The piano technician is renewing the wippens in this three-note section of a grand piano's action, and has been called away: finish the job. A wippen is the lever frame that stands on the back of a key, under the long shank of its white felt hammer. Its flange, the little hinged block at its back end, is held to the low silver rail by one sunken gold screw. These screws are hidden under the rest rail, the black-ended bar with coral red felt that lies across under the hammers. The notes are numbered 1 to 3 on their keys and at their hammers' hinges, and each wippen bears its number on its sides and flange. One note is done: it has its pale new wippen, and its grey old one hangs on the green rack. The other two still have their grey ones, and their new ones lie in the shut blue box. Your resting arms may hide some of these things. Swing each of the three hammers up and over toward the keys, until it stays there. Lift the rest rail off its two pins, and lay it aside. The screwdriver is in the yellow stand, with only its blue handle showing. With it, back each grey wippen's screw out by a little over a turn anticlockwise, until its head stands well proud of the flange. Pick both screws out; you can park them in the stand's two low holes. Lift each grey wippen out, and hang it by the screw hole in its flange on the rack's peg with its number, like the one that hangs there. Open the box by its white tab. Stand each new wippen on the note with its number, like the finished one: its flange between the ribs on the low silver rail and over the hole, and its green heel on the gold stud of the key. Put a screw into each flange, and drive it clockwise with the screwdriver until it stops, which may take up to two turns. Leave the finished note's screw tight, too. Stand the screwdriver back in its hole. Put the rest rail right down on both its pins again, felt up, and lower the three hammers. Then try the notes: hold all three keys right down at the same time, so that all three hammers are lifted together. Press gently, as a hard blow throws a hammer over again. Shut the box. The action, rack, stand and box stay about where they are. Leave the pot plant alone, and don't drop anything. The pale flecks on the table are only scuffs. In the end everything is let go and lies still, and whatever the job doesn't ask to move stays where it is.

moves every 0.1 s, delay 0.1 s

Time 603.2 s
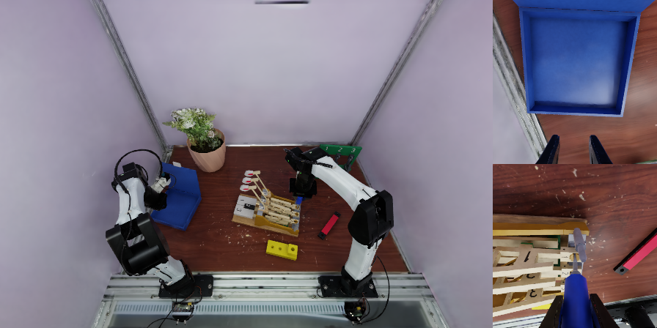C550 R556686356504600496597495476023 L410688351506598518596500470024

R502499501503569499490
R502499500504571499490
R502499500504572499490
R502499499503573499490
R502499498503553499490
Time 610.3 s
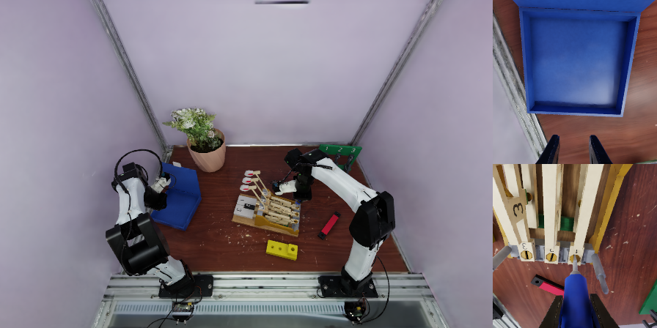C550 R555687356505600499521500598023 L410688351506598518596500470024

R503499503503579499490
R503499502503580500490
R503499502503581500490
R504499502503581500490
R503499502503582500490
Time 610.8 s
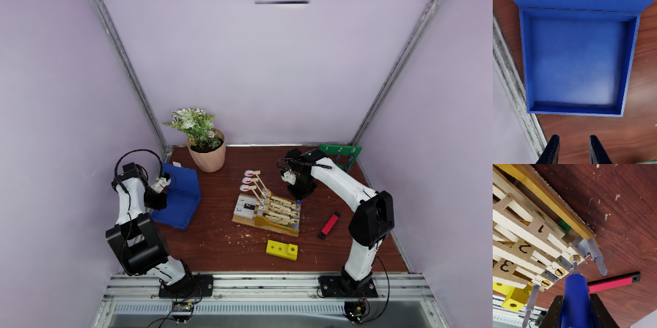C550 R555687357505600499589496545023 L410688351506598518596500470024

R503499502503582500490
R503500501503582500490
R504500501503581500490
R504500501503581500490
R504500501503581500490
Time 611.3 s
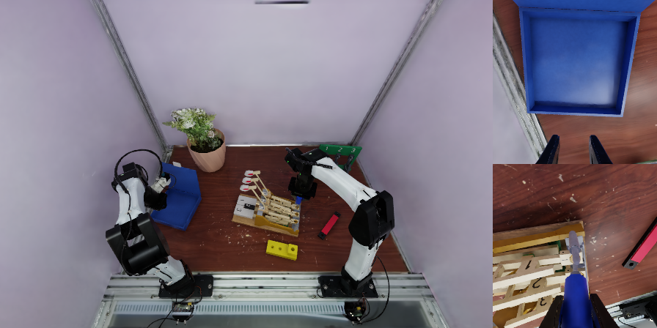C550 R555687357504600498589495455023 L410688351506598518596500470024

R504500500503582500490
R504500500502560500490
R504500501502539500490
R504500501501521500490
R504499501501512500490
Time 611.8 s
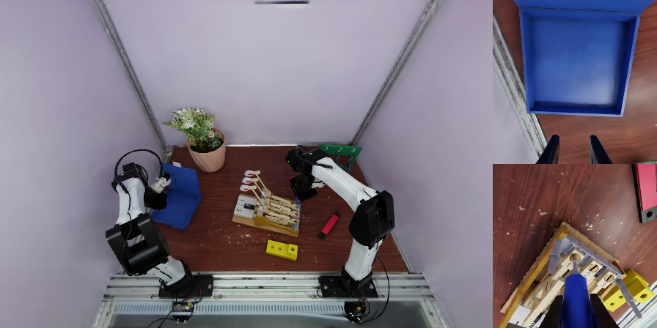C550 R555687356504600498537497407023 L410688351506598518596500470024

R504499501501508500490
R504500500501506500490
R503500500501504500490
R502499500
R502499500
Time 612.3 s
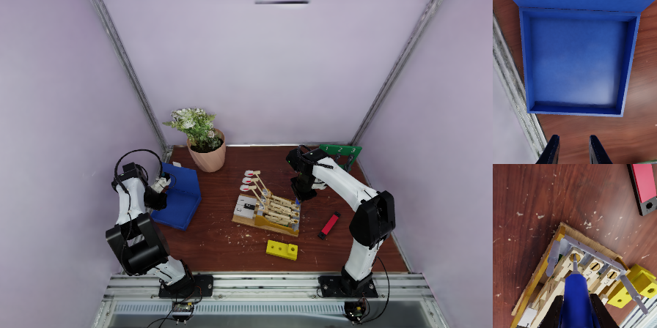C550 R556687356503600498529497404023 L410688351506598518596500470024

R502500500
R502500500
hold
hold
hold
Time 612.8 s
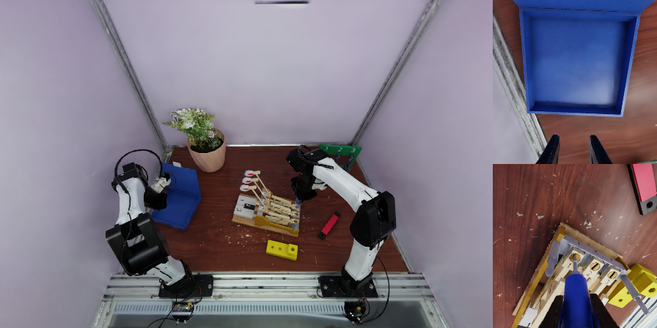C550 R556687356502600499528498404023 L410688351506598518596500470024

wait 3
R502491499503496501490
R503482497505493502490
R503482497505494502490
R502483498504495502490
R499489498502474501490
R498493497499453500490
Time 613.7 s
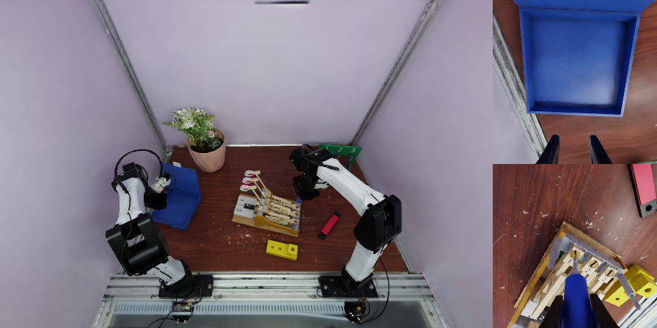C550 R556684356501600502533502406023 L410688351506598518596500470024

R496494496498435500490
R494494495498425500490
R493493497498420500490
R491493498498418501490
R491493500498416501490
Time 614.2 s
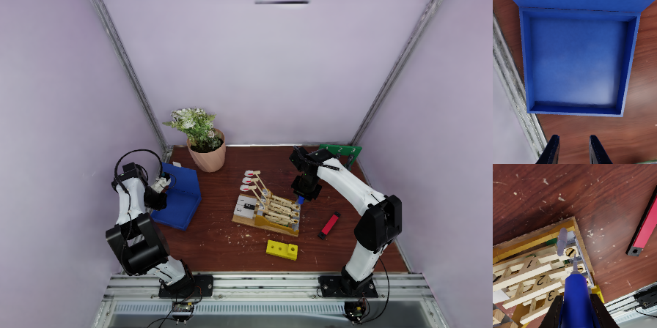C550 R557684355502600500588499452023 L410688351506598518596500470024

R490495502498414501490
R490497502498415500490
R490498502499417500490
R490499502500417500490
R491499502501416499490
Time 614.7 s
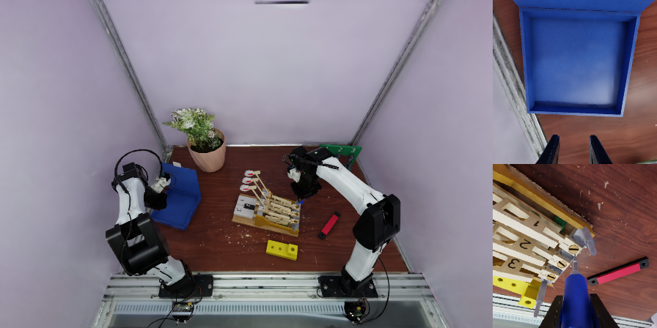C550 R557683355503600499589498545023 L409688351506598518596500470024

R491499502501416499490
R492500502501416499490
R492499501501416500490
R493499500501415500490
R493498500501438501490
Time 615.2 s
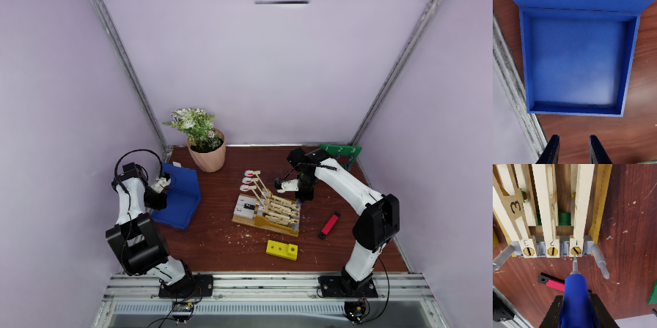C550 R557685355506600501514498599023 L409688351506598518596500470024

R494496501501461502490
R494496502501479502490
R494497502500488502490
R494496501500493502490
R494496501500496502490
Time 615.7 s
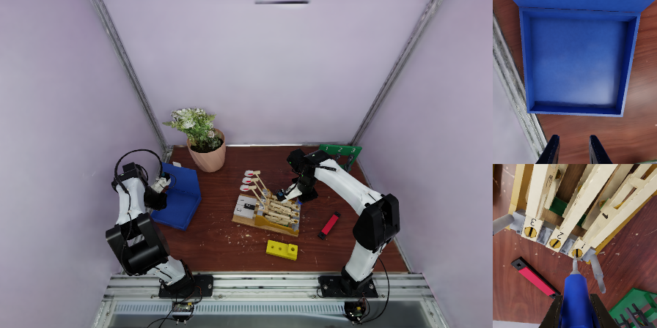C550 R557686356506600502473500596023 L409688351506598518596500470024

R494496501500497502490
R494496501500497502490
R494496501500497502490
R494496501500498502490
R495497500
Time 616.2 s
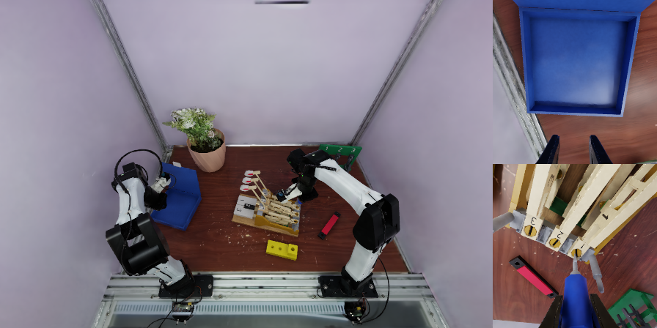C550 R557685356505600502471499596023 L409688351506598518596500470024

R496499498
R497501497
R498502497
R498502498
hold
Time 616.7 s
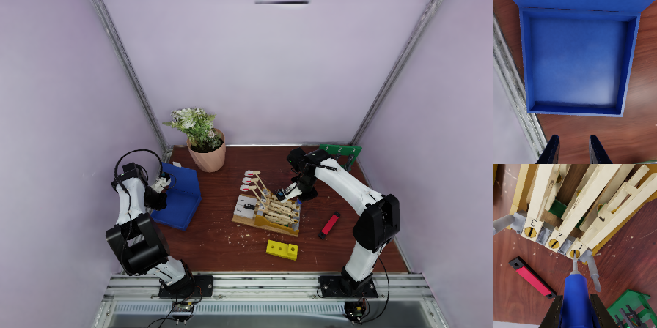C550 R556685356504600502470499595023 L409688351506598518596500470024

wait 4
R501502500
R501504500499500499490
R501504500
R501504500
R501502500
hold
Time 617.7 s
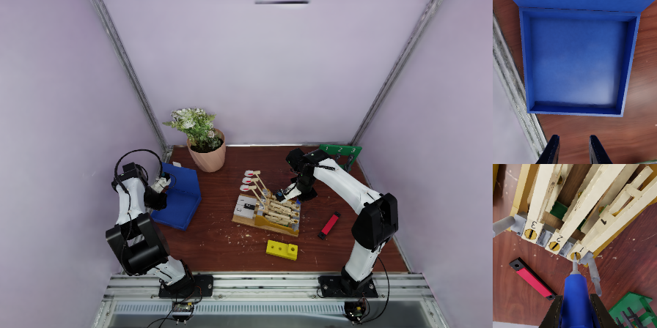C550 R556686356504600501470500595023 L409688351506598518596500470024

hold
R501502501
R500503502499501500490
R500505502498501499490
R500506502
R500504502
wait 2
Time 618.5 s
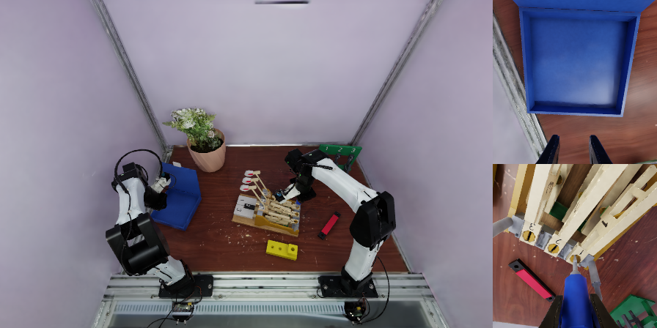C550 R555687356505600499470502595023 L409688351506598518596500470024

hold
R501501501500513500490
R500501501501525500490
R500501501501536500490
R500501501501542500490
R500501502501545499490
R501501502501547499490
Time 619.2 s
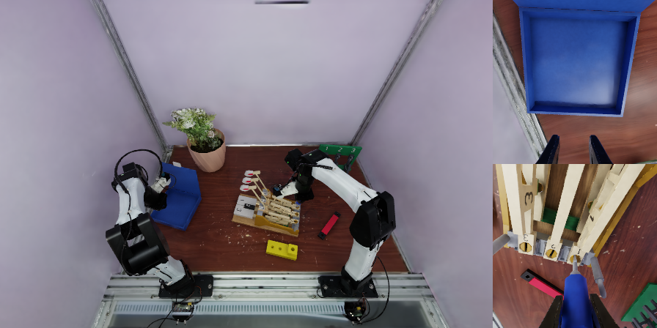C550 R555687356505600499499501600023 L409688351506598518596500470024

R501501502501547500490
R501501502501548500490
R501501501501536500490
R500501501500523500490
R500501500500513500490
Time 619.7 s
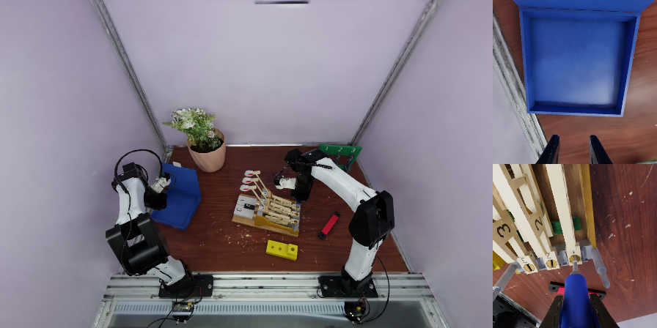C550 R555687357505600499546499589023 L409688351506598518596500470024

R500501500500508500490
R501501500499506500490
R501501500499505500490
R501501500499504500490
hold
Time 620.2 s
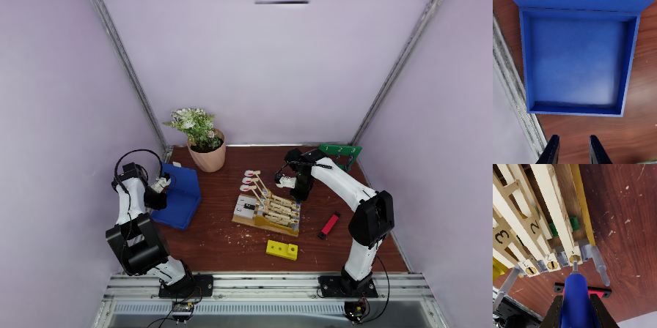C550 R555687357506600499552498585023 L409688351506598518596500470024

hold
hold
R499501499499492501490
R498500498499484501490
R499490496503484502490
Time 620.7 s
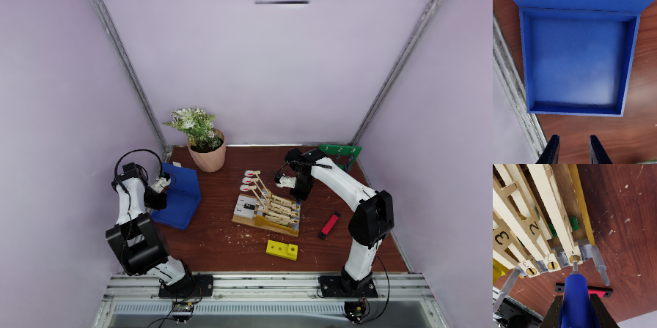C550 R555687357506600498552498585023 L409688351506598518596500470024

R500480494506487504490
R501481495506490504490
R501482496505492503490
R501485496504493503490
R502488498504494501490
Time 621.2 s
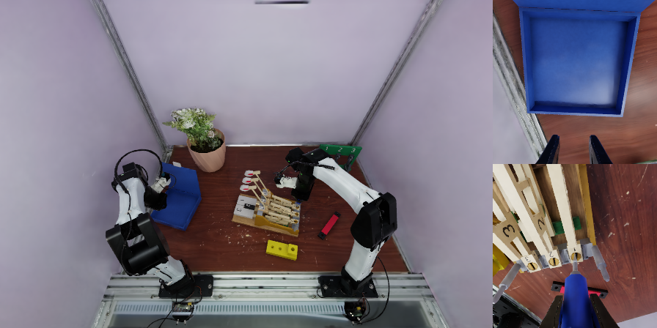C550 R555685356504600500546499589023 L409688351506598518596500470024

R502489499505494501490
R502489500505494501490
R502490500504495501490
R501493501504497501490
R501498502
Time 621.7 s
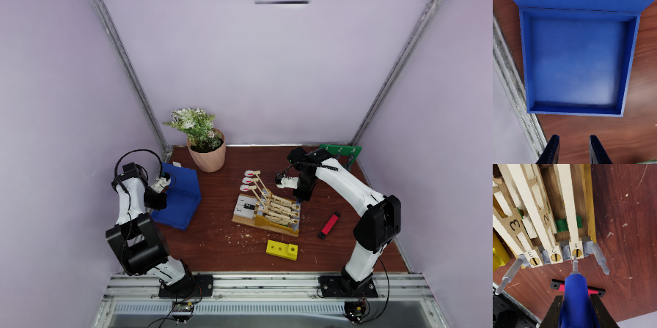C550 R556683355502600502542497591023 L409688351506598518596500470024

R500500502
R500501503
R500501502
hold
hold
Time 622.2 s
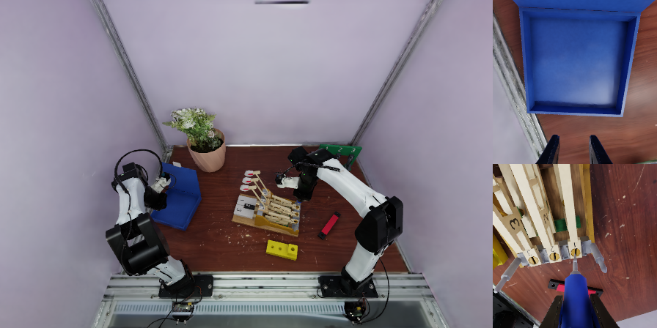C550 R556682355502600504541496591023 L409688351506598518596500470024

hold
hold
R496481482499508500490
R493463463498515501490
R486451450501524505490
R482446446504531510490
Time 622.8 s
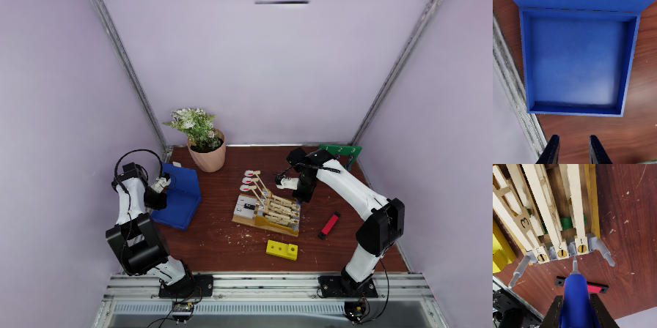C550 R554678351502600504546496588023 L409688351506598518596500470024

R482461443504538514490
R481477442502542517490
R485505442498544518490
R486523446496545519490
R490536457495541517490
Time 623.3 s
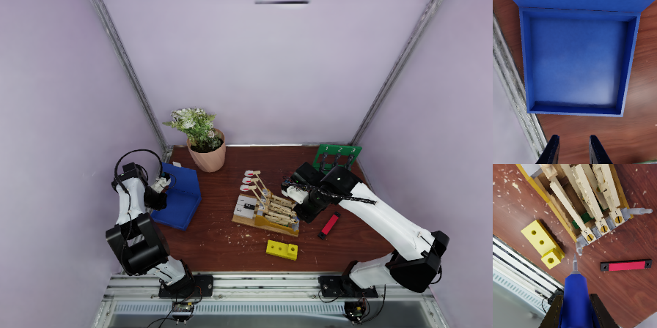C550 R549667326489599512576500564023 L409688351506598518596500470024

R490540467495537515490
R490539478495529510490
R490538484494523505490
R489524493495515502490
R490514498496510501490
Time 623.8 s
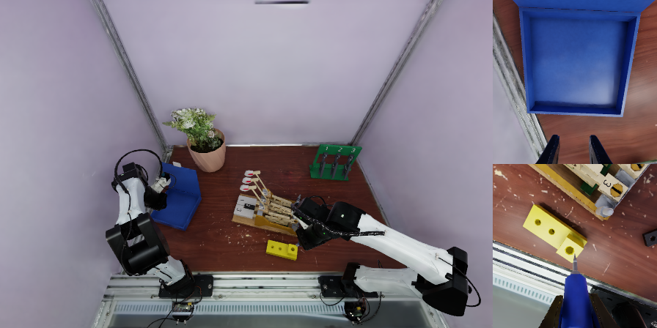C550 R551684310486599509593510535023 L410688351506598518596500470024

R490505501498506501490
R491505501498503500490
R493504501
R494503501
R495502501
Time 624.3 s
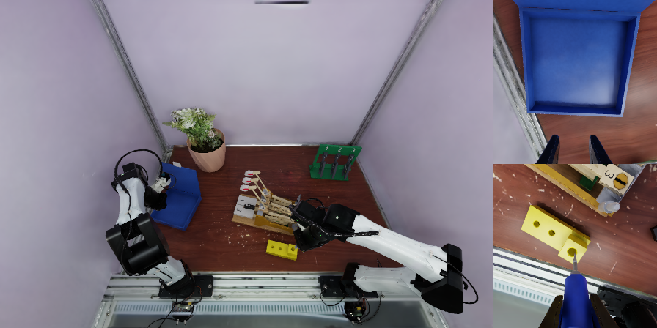C550 R549686310486599508595511529023 L410688351506598518596500470024

R495502501
R495502501
R496500500
R497499500
hold
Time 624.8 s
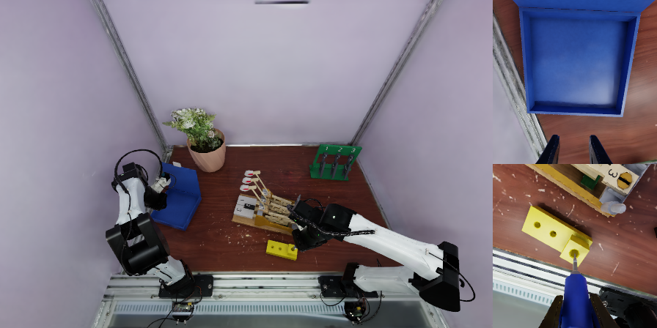C550 R548687310486599507595511528023 L410688351506598518596500470024

hold
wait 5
R499500501500500499490
R498503502499500498490
R497504502498500497490
R498505502498500497490
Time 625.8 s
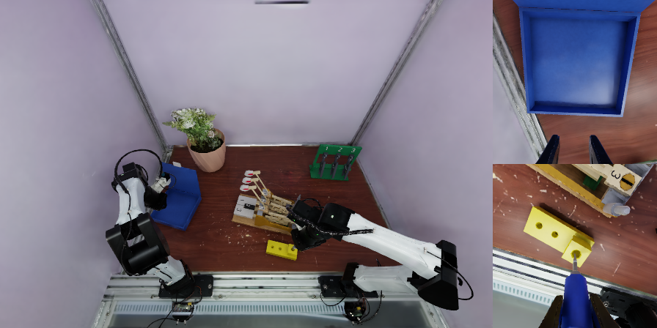C550 R547688310487599506595511528023 L410688351506598518596500470024

R498505502498500497490
R499505501498500497490
R499506501498500497490
R499507501498500496490
R498509502497500495490
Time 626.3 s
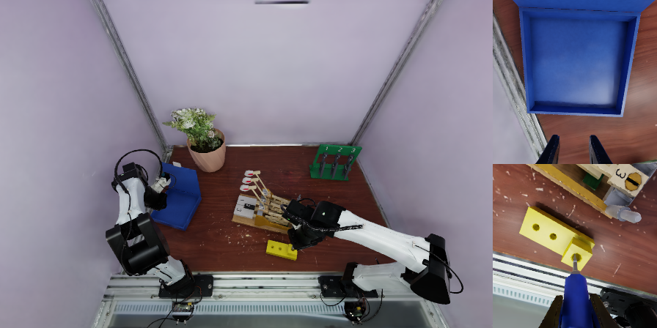C550 R546690311491600503596507528023 L410688351506598518596500470024

R498510503497500495490
R498510503498500496490
R500505502
hold
hold
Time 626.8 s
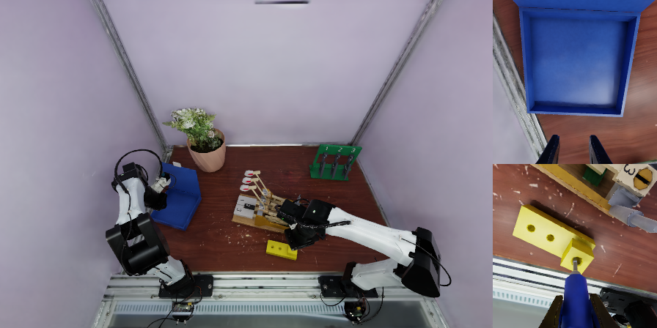C550 R545693311496600500596504528023 L410688351506598518596500470024

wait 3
R500507503498501497490
R499514504496501493490
R497520505494501491490
R497521505494501490490
R497516505495501493490
R498511504497500495490
